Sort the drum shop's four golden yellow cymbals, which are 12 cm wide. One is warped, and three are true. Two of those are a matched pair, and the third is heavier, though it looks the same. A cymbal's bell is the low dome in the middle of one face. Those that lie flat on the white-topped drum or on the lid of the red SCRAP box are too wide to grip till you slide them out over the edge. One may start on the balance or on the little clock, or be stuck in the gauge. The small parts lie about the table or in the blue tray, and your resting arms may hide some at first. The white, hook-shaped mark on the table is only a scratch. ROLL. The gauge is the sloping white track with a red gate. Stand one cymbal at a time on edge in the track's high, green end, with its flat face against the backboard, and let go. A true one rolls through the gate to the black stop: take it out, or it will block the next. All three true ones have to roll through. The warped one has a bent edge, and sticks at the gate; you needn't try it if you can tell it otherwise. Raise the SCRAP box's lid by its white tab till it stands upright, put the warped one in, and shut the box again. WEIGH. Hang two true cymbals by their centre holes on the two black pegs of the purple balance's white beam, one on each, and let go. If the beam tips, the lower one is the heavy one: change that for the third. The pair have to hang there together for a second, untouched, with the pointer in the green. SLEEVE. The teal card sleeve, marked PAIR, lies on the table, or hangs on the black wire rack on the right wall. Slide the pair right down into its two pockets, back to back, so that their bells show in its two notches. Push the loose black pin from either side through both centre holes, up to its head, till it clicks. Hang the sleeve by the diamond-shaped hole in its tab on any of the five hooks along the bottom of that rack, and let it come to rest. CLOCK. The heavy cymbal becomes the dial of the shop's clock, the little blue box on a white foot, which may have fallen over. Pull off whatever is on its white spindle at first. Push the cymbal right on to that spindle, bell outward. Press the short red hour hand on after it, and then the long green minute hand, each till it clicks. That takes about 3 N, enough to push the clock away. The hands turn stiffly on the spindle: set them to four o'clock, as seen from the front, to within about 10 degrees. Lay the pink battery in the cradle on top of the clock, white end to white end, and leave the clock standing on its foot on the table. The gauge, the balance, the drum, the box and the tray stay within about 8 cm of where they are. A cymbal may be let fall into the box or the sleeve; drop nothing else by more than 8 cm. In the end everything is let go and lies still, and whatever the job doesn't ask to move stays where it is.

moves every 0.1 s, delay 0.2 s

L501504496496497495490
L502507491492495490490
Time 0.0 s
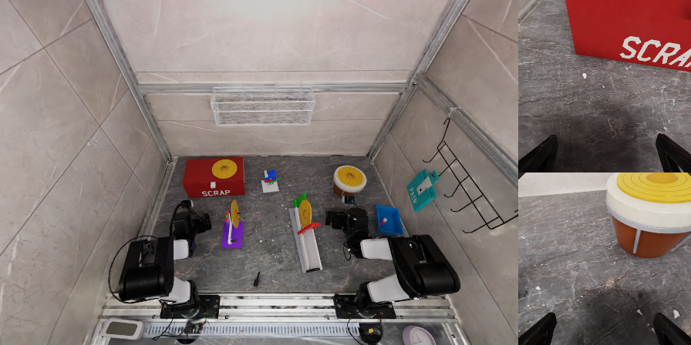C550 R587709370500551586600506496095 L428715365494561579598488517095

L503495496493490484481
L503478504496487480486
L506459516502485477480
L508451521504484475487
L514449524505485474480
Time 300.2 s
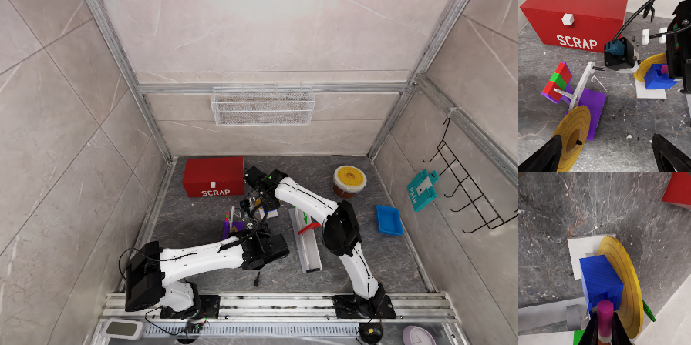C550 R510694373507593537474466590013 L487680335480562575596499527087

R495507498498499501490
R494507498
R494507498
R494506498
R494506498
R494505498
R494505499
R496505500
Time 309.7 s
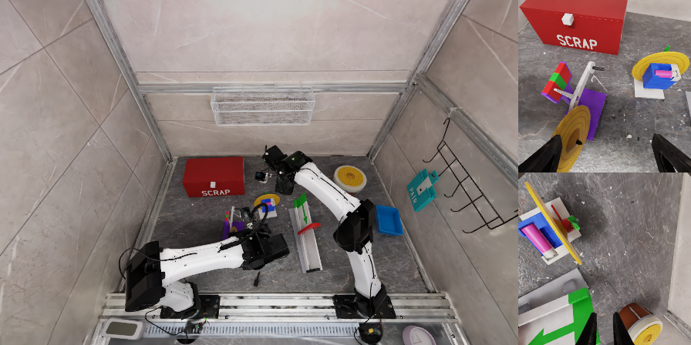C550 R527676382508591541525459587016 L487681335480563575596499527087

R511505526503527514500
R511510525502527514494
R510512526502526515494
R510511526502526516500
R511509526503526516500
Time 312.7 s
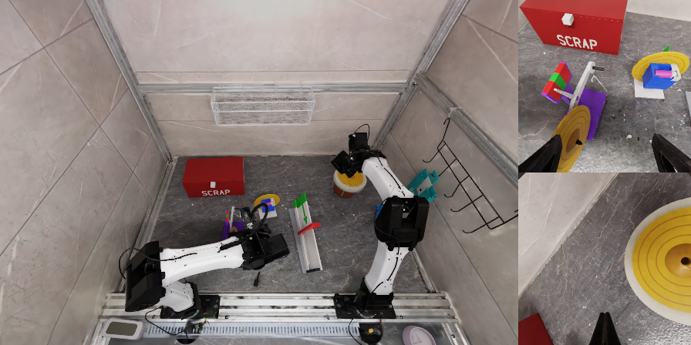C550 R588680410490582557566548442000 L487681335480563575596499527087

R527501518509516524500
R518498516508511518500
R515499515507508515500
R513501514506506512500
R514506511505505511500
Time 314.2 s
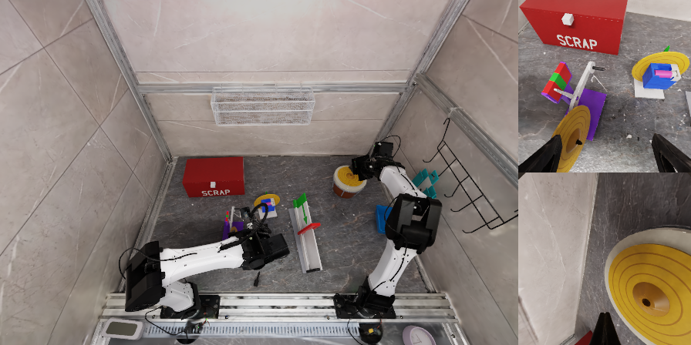C550 R606684414481571568522570432000 L487681335480563575596499527087

R504515507
R504515507
R504514507
R504512506
R503504504
R501498503
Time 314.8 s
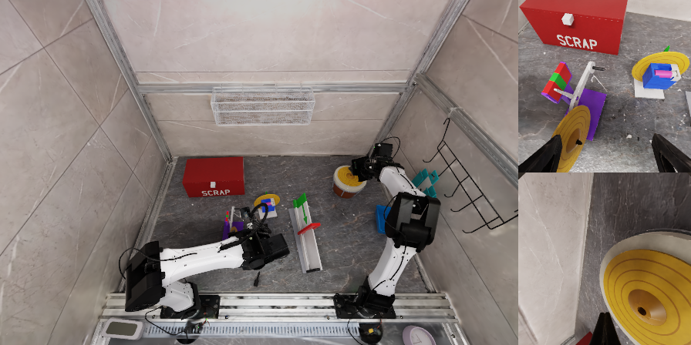C550 R607688414480572566521569431000 L487681335480563575596499527087

R500496502
R500497501
R500497500
R500498500
hold
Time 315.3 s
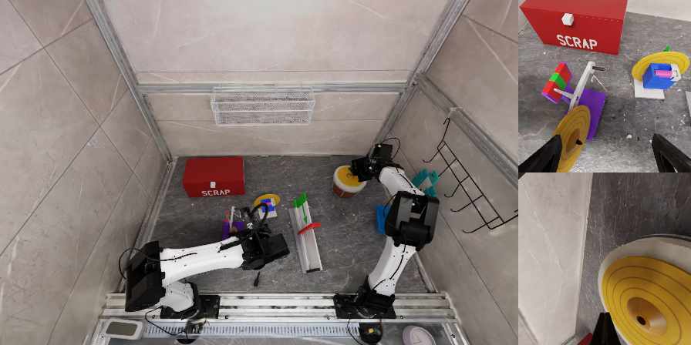C550 R607688415479571567521570432000 L487681335480563575596499527087

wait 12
R500498501501500499500
R501497502502501499500
R501502503
R501507503
R500513503
R498520501
R498524498
R499524498498500501500
R500519499
R499517499
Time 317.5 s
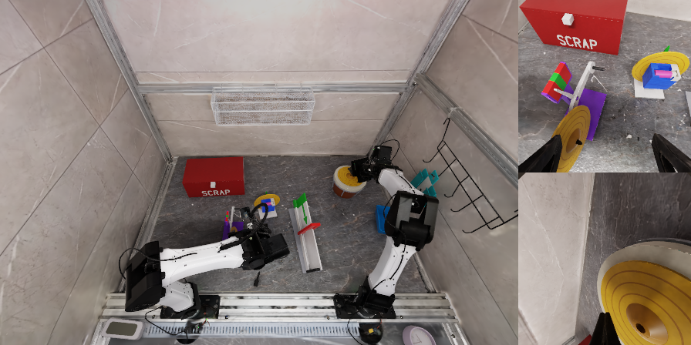C550 R607690416480570569521572433000 L487681335480563575596499527087

R500517496
R501517492
R502517486
R504513482
R505507480
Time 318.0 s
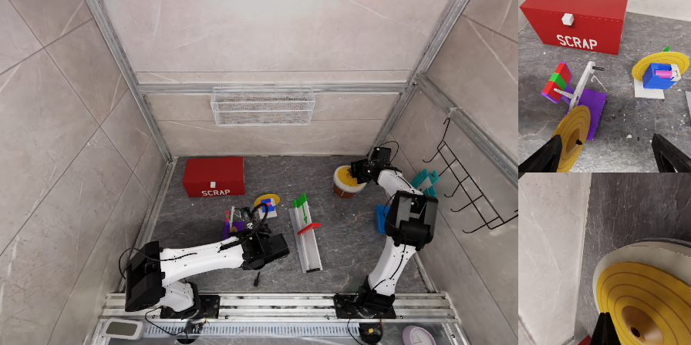C550 R607692415480570568521571433000 L487681335480563575596499527087

R505501479
R506502477
R505503478
R504504477
R504504477
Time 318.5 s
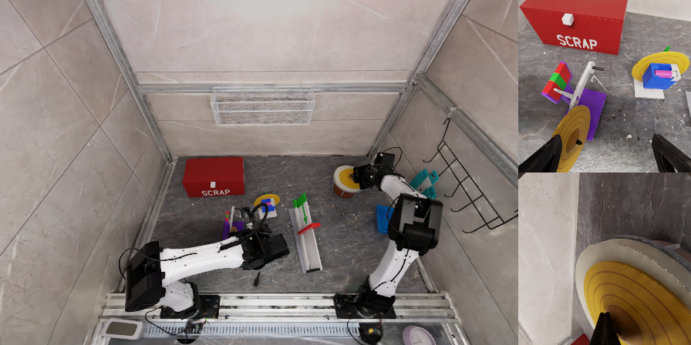C550 R610693408480570568521571433000 L487681335480563575596499527087

R504505477
R504505477
R503506480
R501506483
R499506487498500501500
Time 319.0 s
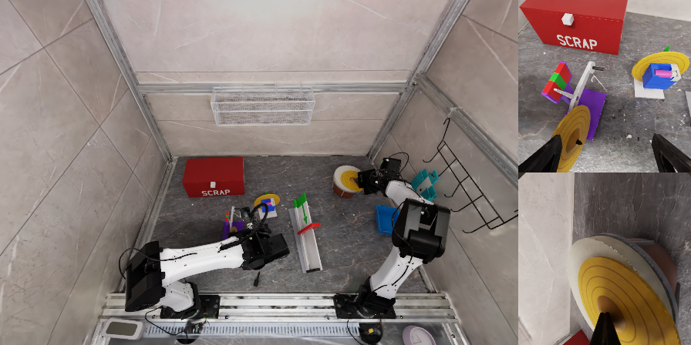C550 R612693401480570568521571433000 L487681335480563575596499527087

R497504490
R496501490497499501500
R494498488495499502500
R493483494498500503500
R492466501502500503500
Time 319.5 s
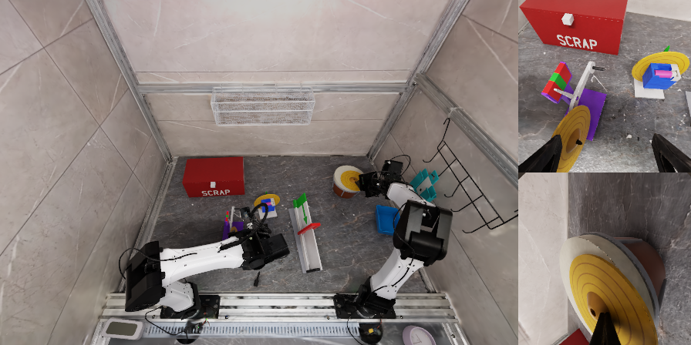C550 R612695399480572566520569431000 L487681335480563575596499527087

R488447500511499506500
R484436494518498508500
R484439477522497510500
R485449465525496510500
R495468462526496509500
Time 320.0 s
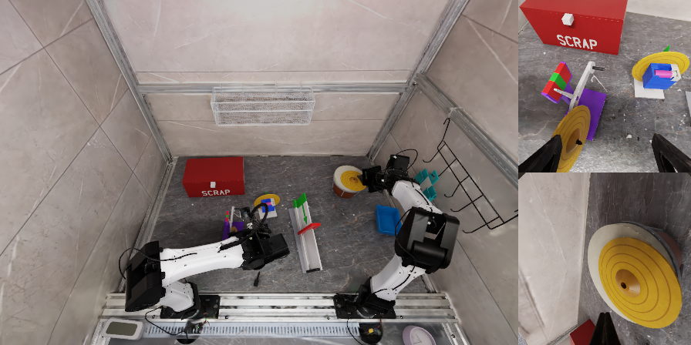C550 R609677397476562575519579441000 L487681335480563575596499527087

R501476467528497507500
R506488474531497505514
R509495477533497503511
R512505482533497502525
R513508486533497500516
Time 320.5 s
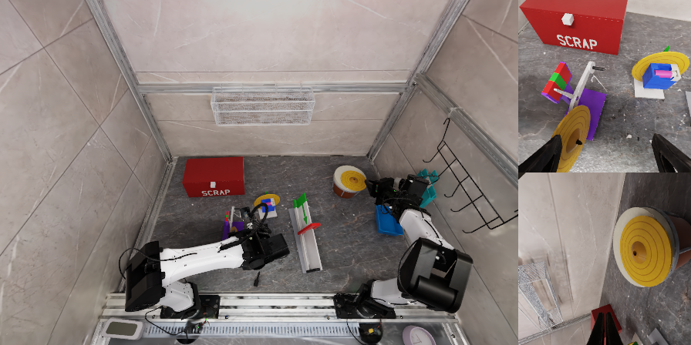C550 R611674381473536589511593466012 L487681335480563575596499527087

R507499493527496499509
R504503496522496499518
R502502497519497498518
R502510496514498500510
R500515494508499502500
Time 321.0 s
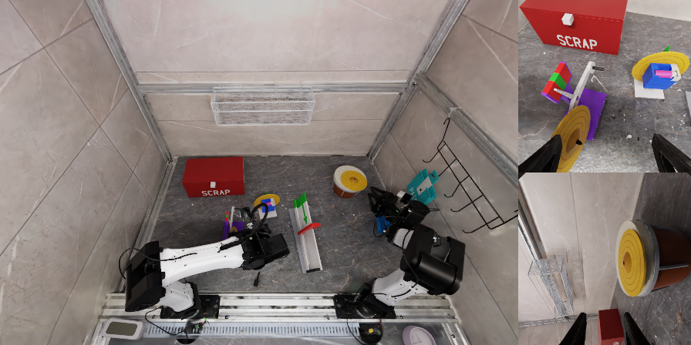C550 R617682378472514595509599488040 L487681335480563575596499527087

R499510495506499502500
R498509495503499502500
R498512494
R498513494499499503500
R497514494499499503500
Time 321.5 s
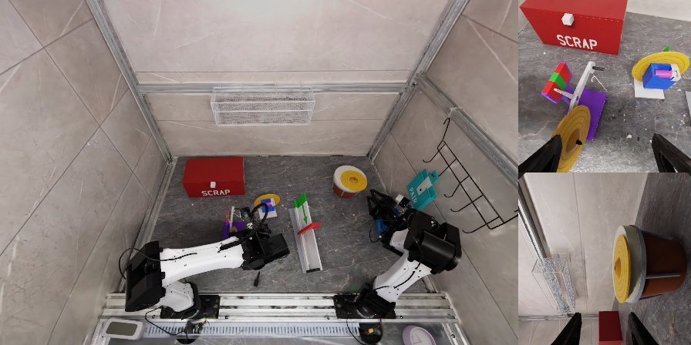C550 R619688379472507596507600495046 L487681335480563575596499527087

R497514494498499504500
R497514494498499504500
R497514494498500504500
R497512494498500504500
R496509494499500503500
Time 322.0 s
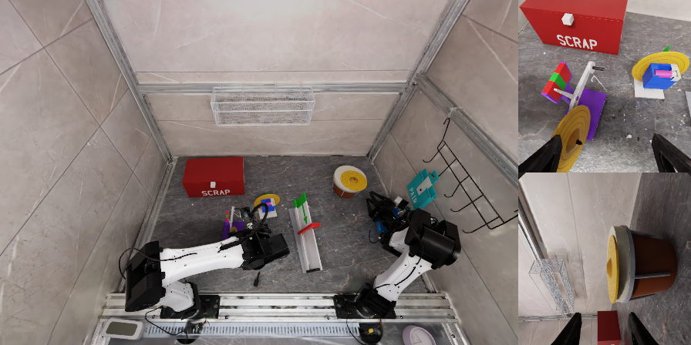C550 R619692379472508596506600494046 L487681335480563575596499527087

R496507494
R496506494
R496507494498500503500
R496507494498500503500
R497506496
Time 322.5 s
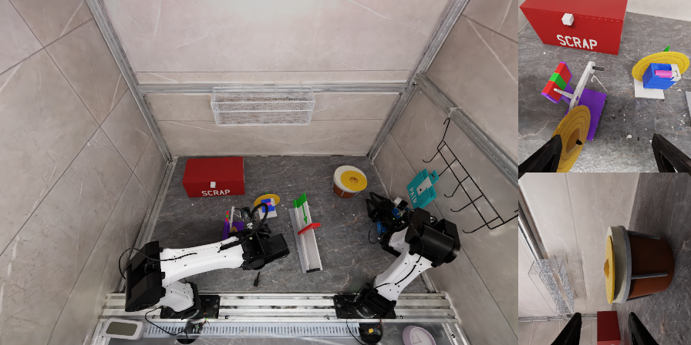C550 R619693378472507596505600494046 L487681335480563575596499527087

R499503498
hold
hold
hold
R497512497492500502494
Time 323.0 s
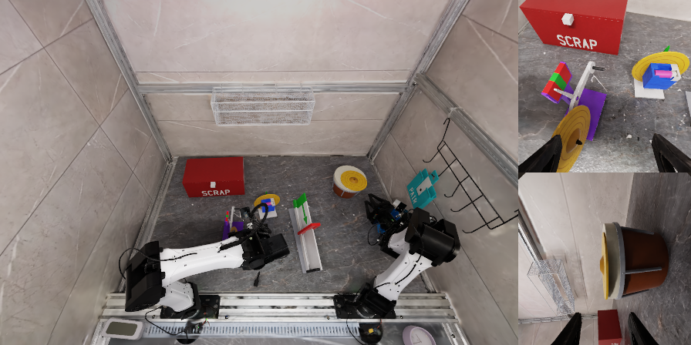C550 R618694377472508596503600492046 L487681335480563575596499527087

R494524495485500504494
R489522492478500502487
R485513491475500499490
R483500493474500495486
R482497495472500494491
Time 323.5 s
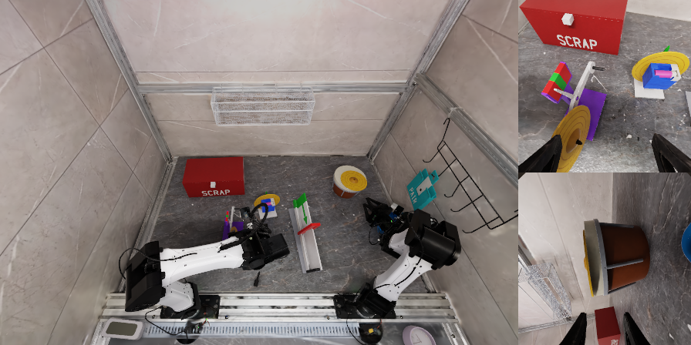C550 R617698376471519594499598480033 L487681335480563575596499527087

R485495503471501492487
R486494507470501491491
R486492516472501491489
R487489522474500490493
R490492527478500491491
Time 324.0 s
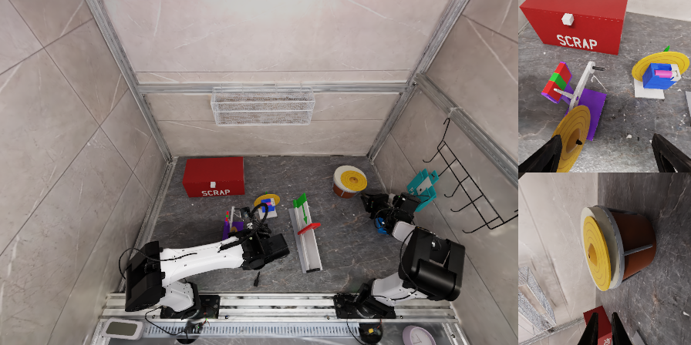C550 R610688381473546585508589455009 L487681335480563575596499527087

R494499529480500492500
R497508517483501494500
R498509519485501494500
R499503525489500494500
R499499523492499494500
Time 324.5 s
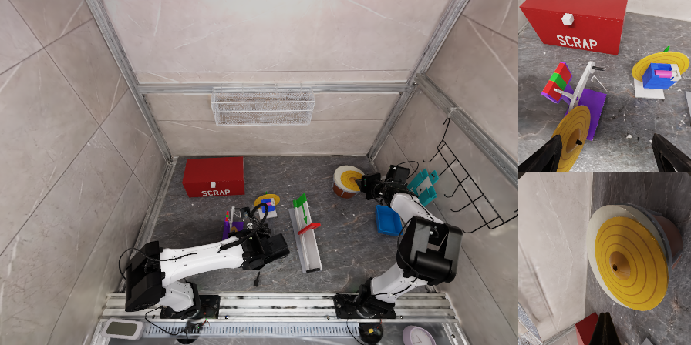C550 R607684394476562575515578440000 L487681335480563575596499527087

R501502524494499494500
R503505524493499494500
R504508528495499494500
R503509525497499495500
R500514512497499496500
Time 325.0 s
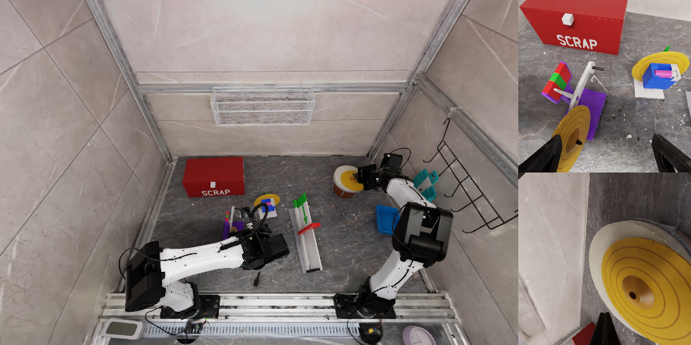C550 R609685405478567571517574435000 L487681335480563575596499527087

R498515506498499496500
R497513503499498496500
R497512502499498497500
R497513500498498497500
R496513498497498497500
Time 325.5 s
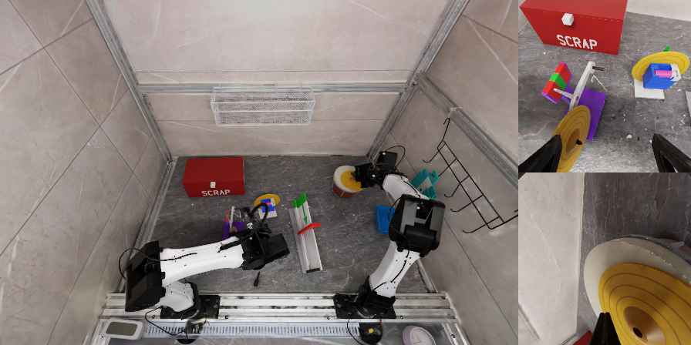C550 R610691410479569569518573434000 L487681335480563575596499527087

R497510497498498497500
R498506496499498497500
R500504492499498497500
R503502487499499497500
R504499483500499497500
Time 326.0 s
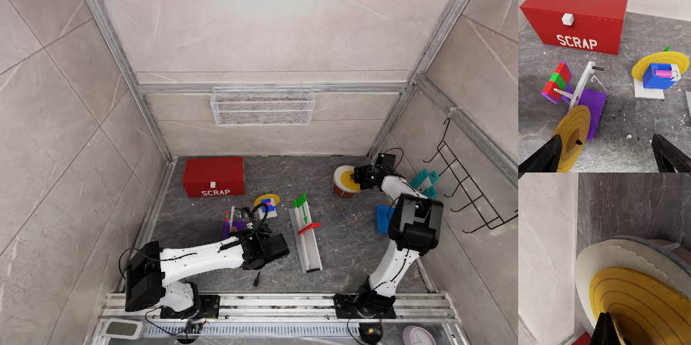C550 R609694409478570568519571433000 L487681335480563575596499527087

R504499479499499497500
R506499476498499498500
R506499475497499498500
R505500476497499498500
R504500476497499498500
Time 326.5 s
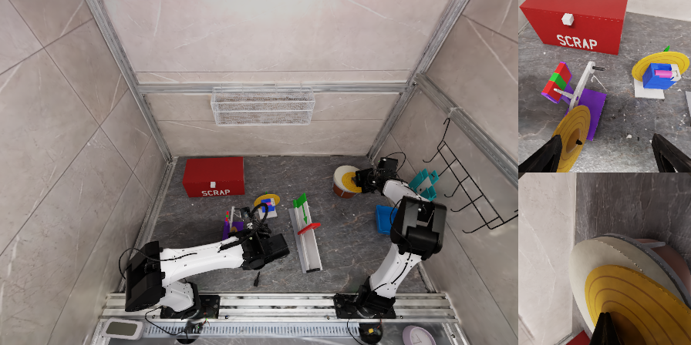C550 R611694405479569570520573434000 L487681335480563575596499527087

R502501481496499499500
R501501484496499499500
R498502486495499499500
R497503484493499500500
R496494486493499500500
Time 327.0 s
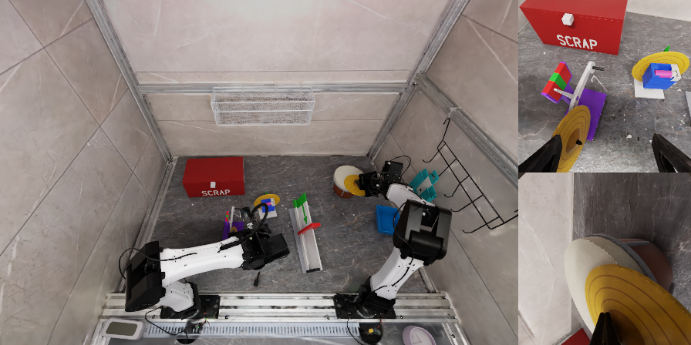C550 R613694401479568570519573434000 L487681335480563575596499527087

R495485487493499501500
R491467490499499502500
R488449494506499504500
R484433484516497505500
R482425473523495507500
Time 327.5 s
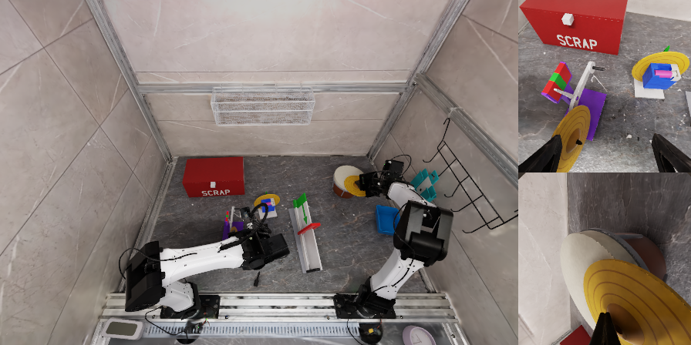C550 R612692399478571567518571432000 L487681335480563575596499527087

R487437463526495506500
R495450463528496506500
R502468470529496504514
R506478475531496502506
R511489480533496500516
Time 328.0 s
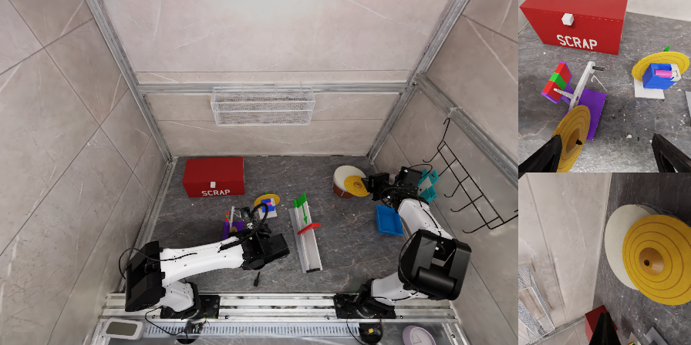C550 R609673385472547584512588455003 L487681335480563575596499527087

R514494483536497499511
R509486492529497497509
R507489498527497496518
R507490502527497495518
R507505500520497497519
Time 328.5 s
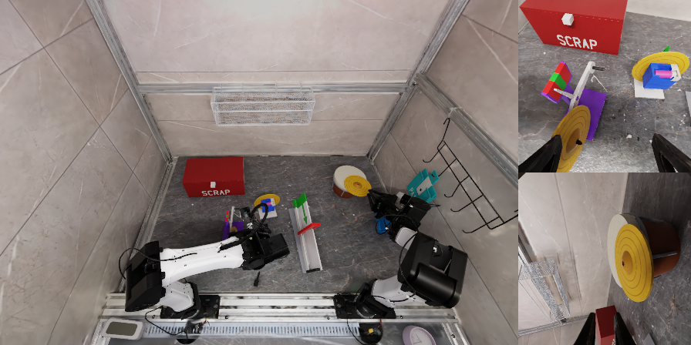C550 R615680377472520594507598481027 L487681335480563575596499527087

R507511499513499499510
R504501501511499498505
R502498502509499498500
R502502501506499499500
R501500500504499499500
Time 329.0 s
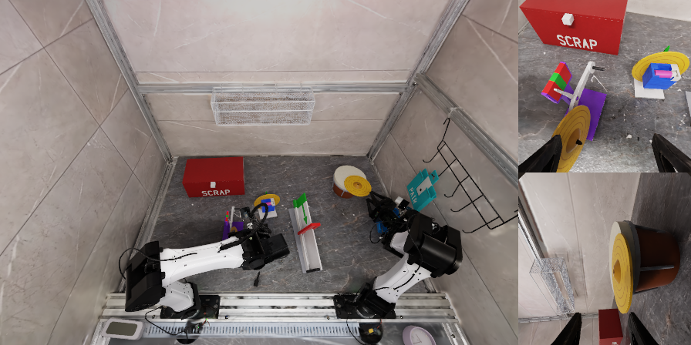C550 R618689377471508595506600493046 L487681335480563575596499527087

R501501500502500500500
R500502500
R501506500499500501500
R501509500
R501508500498500501500
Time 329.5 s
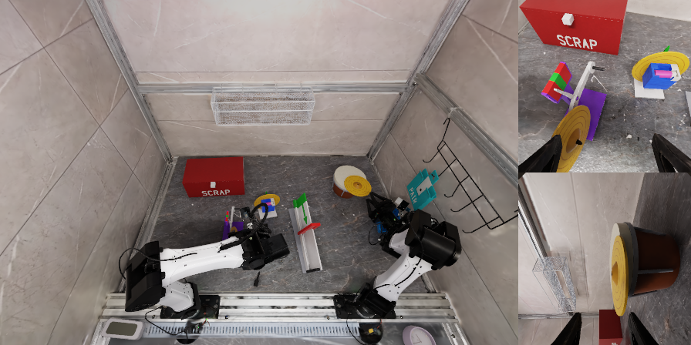C550 R618691377471506596505600495046 L487681335480563575596499527087

R501509500498500501500
R500507500
R500505500
R500502501
hold
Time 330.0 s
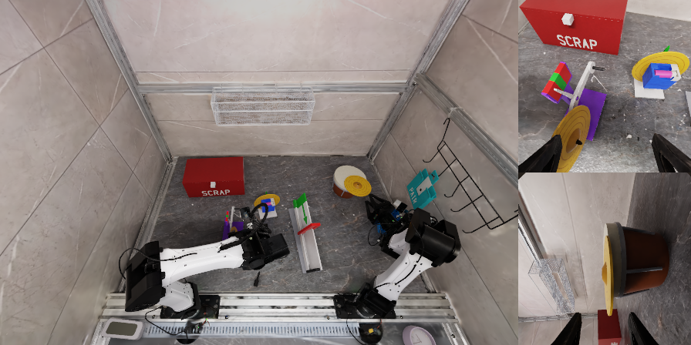C550 R619694377471508596503600493046 L487681335480563575596499527087

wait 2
R500500503
R500501505500501500500
R499502511
R498503517499502501500
R496500523500501500500
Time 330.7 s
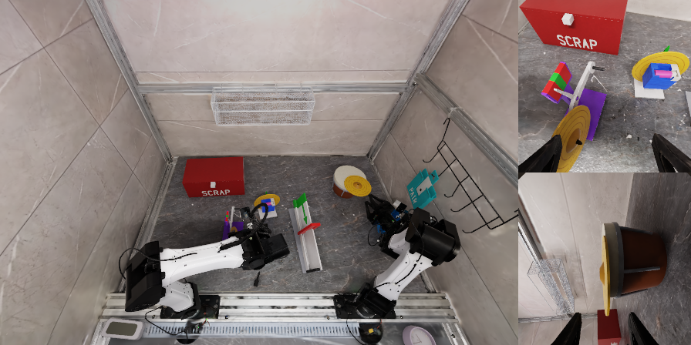C550 R619695377471508595503600492046 L487681335480563575596499527087

R494497526
R496498522500501500500
R497499517500501500500
R500501511
R501501509
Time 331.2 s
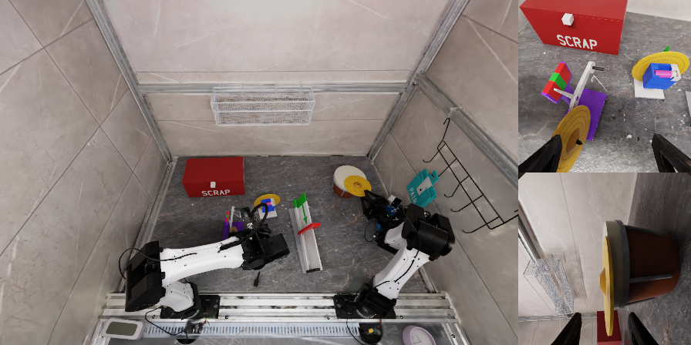C550 R616695384470507595504600494046 L487681335480563575596499527087

R501500507
R501500507
R501500506499501501460
R501500506499501501460
R501500505499501501475
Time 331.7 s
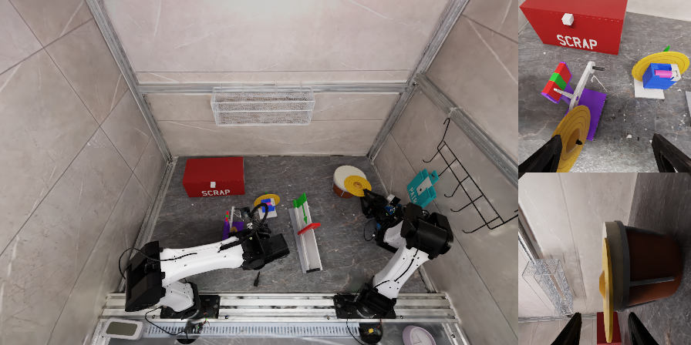C550 R616695385470507595504600493025 L487681335480563575596499527087

R501501503
R501502501
R501503500
R501503500
R501503500
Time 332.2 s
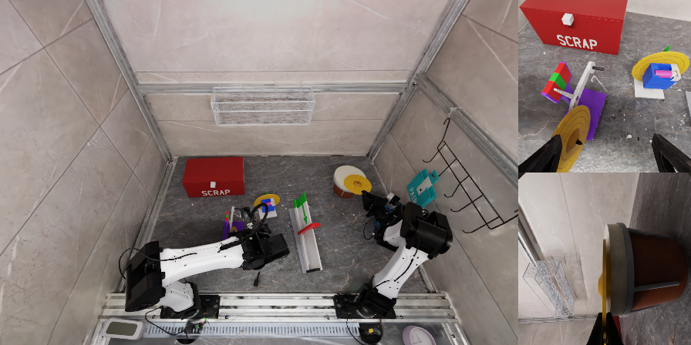C550 R616694386470507595503600494003 L487681335480563575596499527087

R501503500
R501503500
R501503500
R501504499
R500506499497500501498
R500505498495500503498
R500504498492500504498
R499487498494500503498
R499472498497500501498
R499468498501500499498
R499464499506499496498
R498468501508498495498
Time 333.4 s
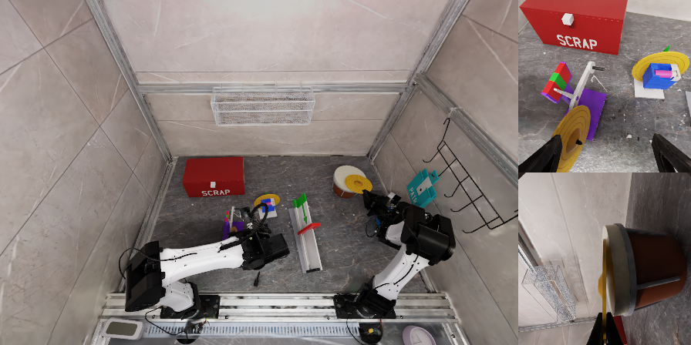C550 R616692386472513595498599486003 L487681335480563575596499527087

R498471501509498495498
R498471502510498494498
R498470502510497494498
R497470502511497494498
R497469502511497494498
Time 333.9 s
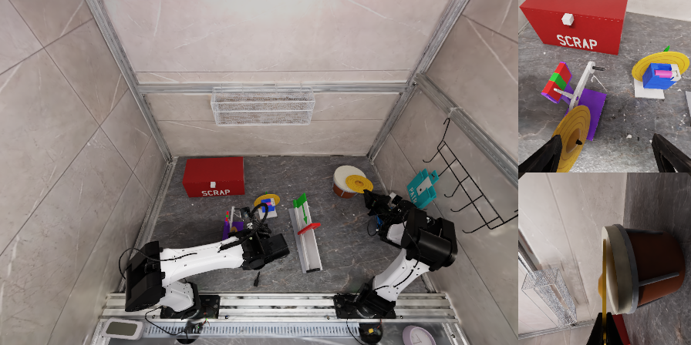C550 R616692385473516595497598483003 L487681335480563575596499527087

R498472502510497494498
R498477502509497495498
R497485501507497496498
R497493499504498498498
R498499499
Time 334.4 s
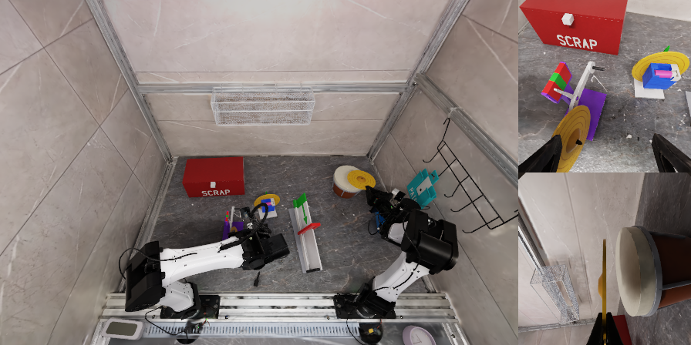C550 R616684386472509596502600491003 L487681335480563575596499527087

R499502499
R500504499
R500505499
R500505499
R500505499
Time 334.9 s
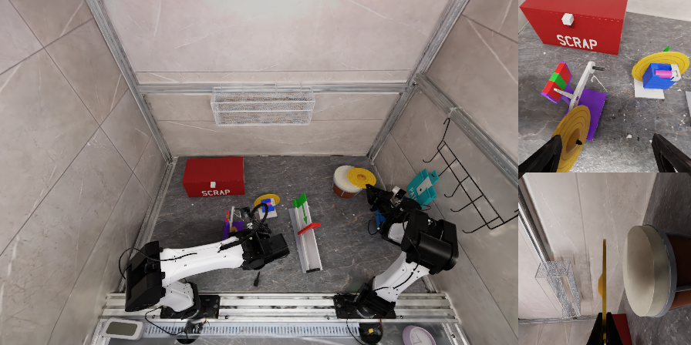C550 R616683386471507595503600494003 L487681335480563575596499527087

R500505499
R500505499
R500505499
R500505499
R500504499
R501504500
R501503500
R501503500
R501503500
R497510497493499500498
R493518494487497499498
R487506489486493493498
R481487485488489487498
R476466484492485480498
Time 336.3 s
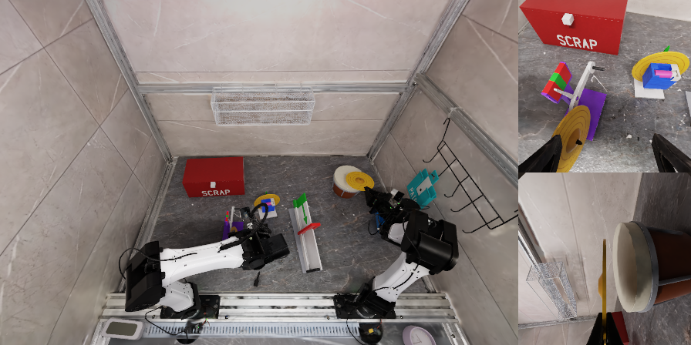C550 R615688385470515594503599486003 L487681335480563575596499527087

R473457485494483477498
R469462483493483476498
R465470479490483477498
R464477477489484478498
R465478477489485477498
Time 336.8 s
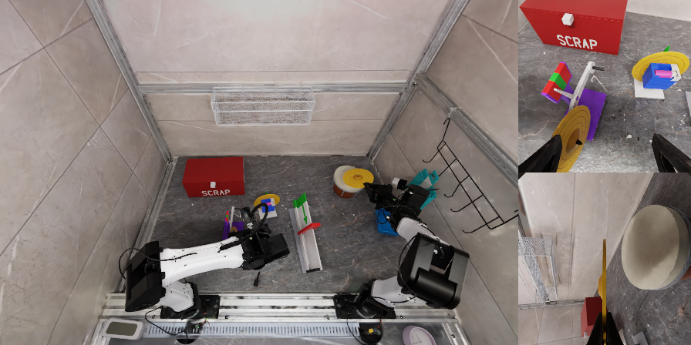C550 R606671380461531587533593482003 L487681335480563575596499527087

R466478477490486476498
R466478476490487475498
R466479476490487475498
R467480475491488475498
R468481475491488474498
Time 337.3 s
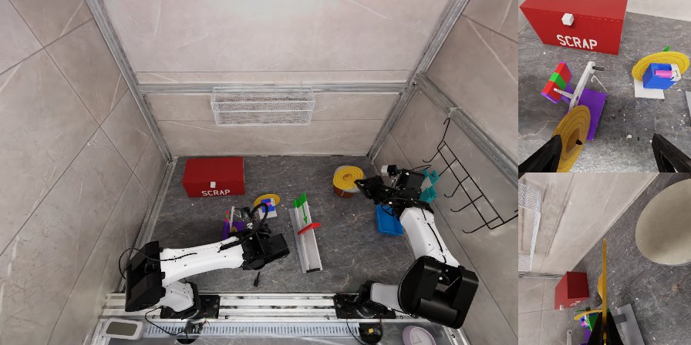C550 R593663376457549576559579483003 L487681335480563575596499527087

R468482474491489474498
R469482474492489474498
R470485475491490475498
R471490477491490475498
R471493478490490474498
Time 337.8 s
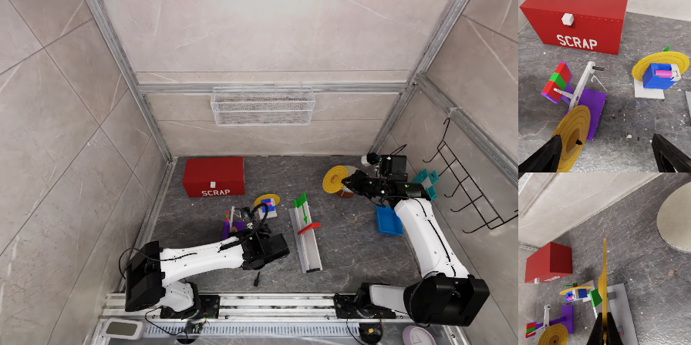C550 R574653369462568563584553493003 L487681335480563575596499527087

R471496479490490474498
R472496479491491474498
R472496483493493479498
R473496487495495483498
R478496491497498487498
